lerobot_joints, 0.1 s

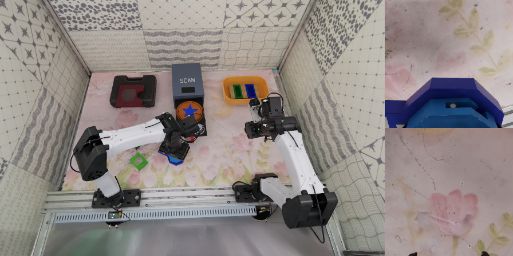R joints 3 55 53 -60 -4 -8, 229 -282 177, 45 10 -89, 20 -98 -1, 46. L joints -61 96 75 -68 -2 -35, 152 45 115, 1 -2 -100, -44 -90 1, 62. Camera -187 -10 941, 49 -2 -87, -4 -100 0
{"right_j1.pos": 3.4, "right_j2.pos": 55.0, "right_j3.pos": 53.2, "right_j4.pos": -59.9, "right_j5.pos": -4.1, "right_j6.pos": -7.9, "right_grip.pos": 51, "left_j1.pos": -60.6, "left_j2.pos": 95.9, "left_j3.pos": 75.0, "left_j4.pos": -67.9, "left_j5.pos": -1.6, "left_j6.pos": -34.7, "left_grip.pos": 69}

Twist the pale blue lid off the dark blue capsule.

{"right_j1.pos": 3.4, "right_j2.pos": 55.0, "right_j3.pos": 53.2, "right_j4.pos": -59.9, "right_j5.pos": -4.1, "right_j6.pos": -7.9, "right_grip.pos": 51, "left_j1.pos": -62.1, "left_j2.pos": 97.6, "left_j3.pos": 81.5, "left_j4.pos": -73.3, "left_j5.pos": -1.7, "left_j6.pos": -21.1, "left_grip.pos": 58}
